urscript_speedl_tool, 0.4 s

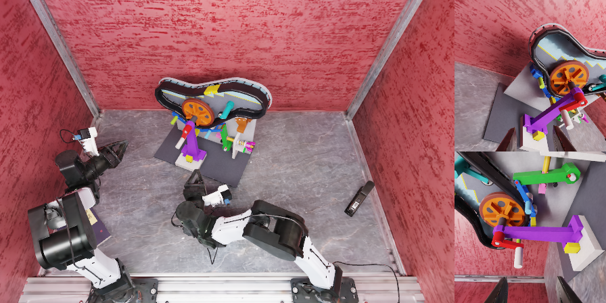R -76 826 464, 1 4 100, 10 99 -4, 44. L -330 760 549, 53 9 84, 68 -65 -35, 34. Camera 962, 2 82 57, 100 -3 0

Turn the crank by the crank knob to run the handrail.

speedl(in_tool([0.101, 0.000, -0.045, -0.01, 0.12, 0.00]), a=5) # right
rq_move(132) # right
speedl(in_tool([0.000, 0.000, 0.000, 0.00, 0.00, 0.00]), a=5) # left
rq_move(159) # left
